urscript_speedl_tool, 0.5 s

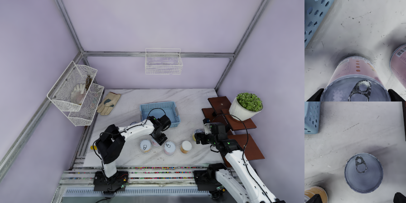R 338 767 347, -8 80 59, 99 0 14, 87. L 46 819 350, 12 99 12, 70 0 -71, 74. Camera 892, 1 77 63, 100 -1 0

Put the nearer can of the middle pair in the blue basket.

speedl(in_tool([0.000, 0.000, 0.000, 0.00, 0.00, 0.00]), a=5) # right
rq_move(1) # right
speedl(in_tool([0.048, -0.036, -0.120, 0.12, 0.01, -0.63]), a=5) # left
rq_move(78) # left
